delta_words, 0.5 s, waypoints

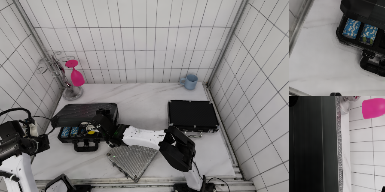R -236 693 440, -49 45 74, 2 -85 53, 92. L -462 665 287, -20 85 48, 92 0 38, 0. Camera 881, 0 76 65, 100 1 0

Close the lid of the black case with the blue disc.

R right 3 down 58 near 27 tipaway 3 cw 6 tipright 13 open 1 L right 0
